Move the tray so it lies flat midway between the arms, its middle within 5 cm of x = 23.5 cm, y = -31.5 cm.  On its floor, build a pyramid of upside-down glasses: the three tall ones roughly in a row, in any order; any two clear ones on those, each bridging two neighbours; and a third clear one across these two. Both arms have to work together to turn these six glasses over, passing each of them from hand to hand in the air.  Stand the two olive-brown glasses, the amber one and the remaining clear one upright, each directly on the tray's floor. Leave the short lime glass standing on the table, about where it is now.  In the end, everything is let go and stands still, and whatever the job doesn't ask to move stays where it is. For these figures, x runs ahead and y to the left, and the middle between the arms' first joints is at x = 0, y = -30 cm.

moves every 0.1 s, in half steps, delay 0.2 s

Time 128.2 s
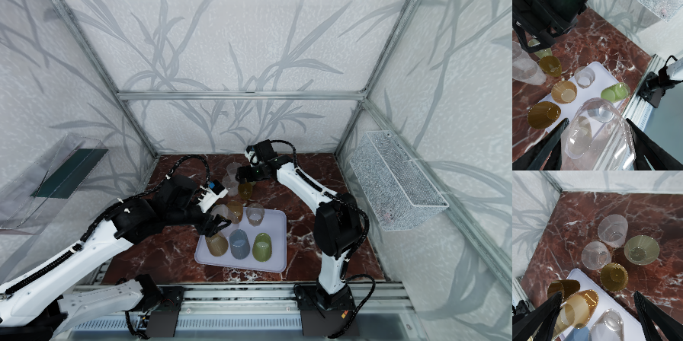C550 R487656371450579537584532545094 L473635313561574529558483421071

R524580476484488452500 L489542494510500526490
R526574477483492459500 L492542497507498520490
R522566474483494467500 L493538499502498517490
R518566476483494469500 L494526505501496511490
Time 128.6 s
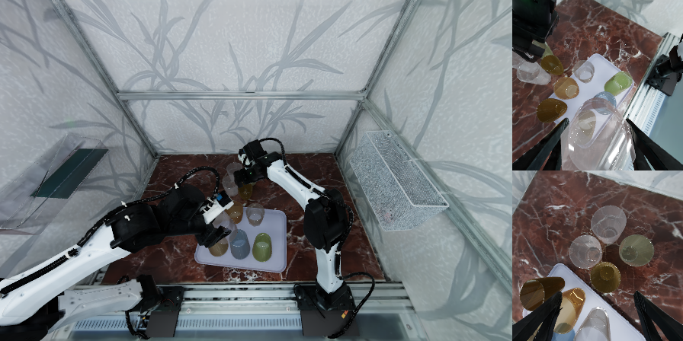C550 R487660371462585536585517550094 L474637309555578531555495417071

R517568478483492469500 L497518508499496507490
R513570480484492468500 L498518506499496507490
R514574478483492467500 L498518506498496506490
R516572477483492467500 L499518504498496506490
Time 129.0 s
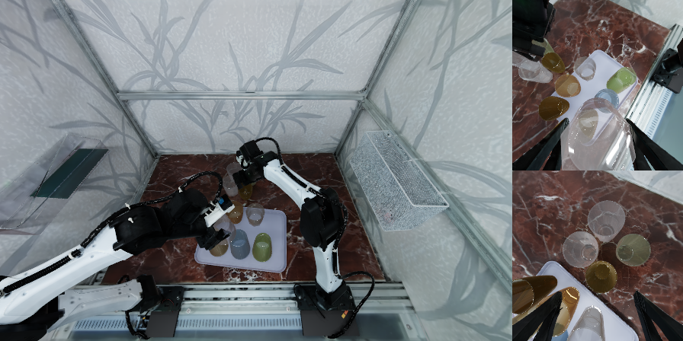C550 R488662372469588536585508552094 L473638309552579533555498417071

R517566475482494471500 L499518504496498505490
R520560475482496478500 L498516503
R521554473482498481500 L499512502
R520552475481500483500 L500504500
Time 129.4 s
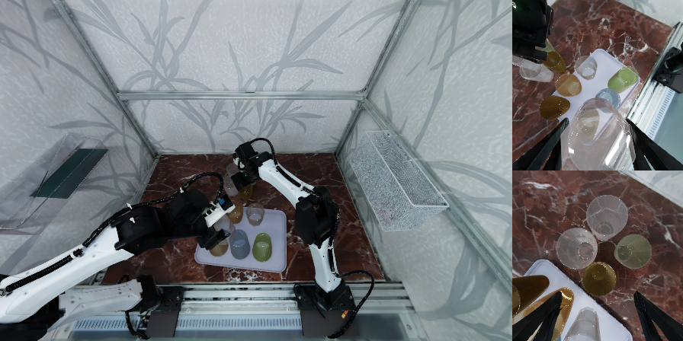C550 R487665372475590536584501555094 L473640309550580533556499417071

R518552473479500484500
R518552473481500485500
R515548474483498487500
R513534477486498489500
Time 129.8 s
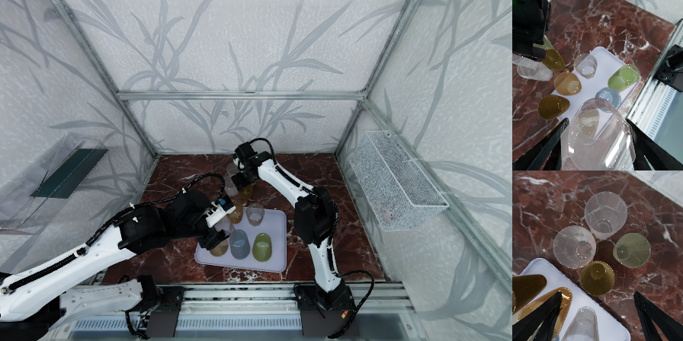C550 R488667372478591534583499555094 L473641309549581532556499417071

R509522482491500493500
R506512489495500496500
R502504497
hold
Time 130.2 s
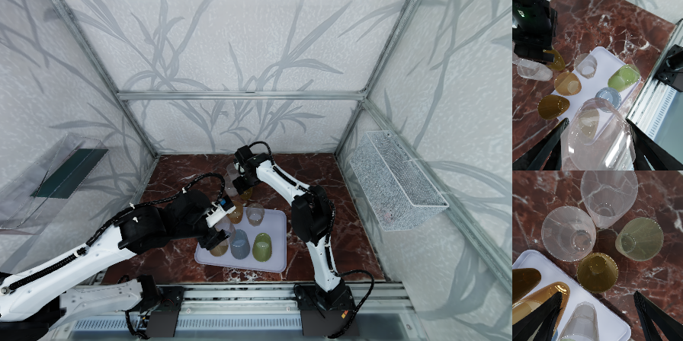C550 R489671369482594529583499556094 L473641309549581532556499417071

hold
hold
hold
hold
hold
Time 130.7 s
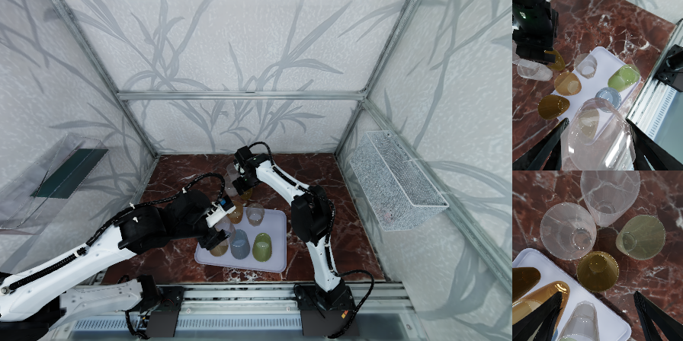C550 R489671369483594529583499556094 L473641309549581532556499417071

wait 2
R493516512 L502506504
R486536522 L504514505
R482554527 L505524506
R482562527 L504528508
R484552523 L505526509
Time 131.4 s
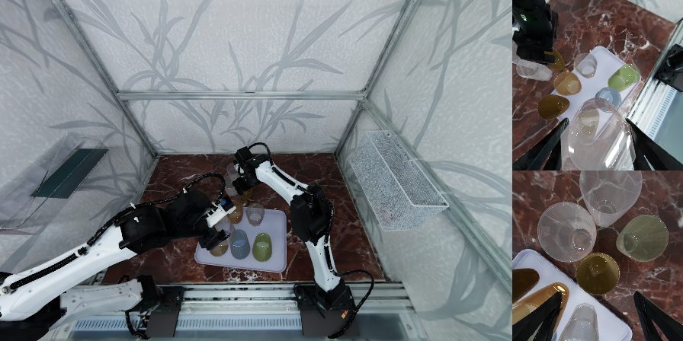C550 R488675370483594528583499556094 L473642309549581532556499417071

R487536520 L508518509
R488530519 L511512509504500495490
R489526517 L511510509504500495490
R492528514 L509508507504500495490
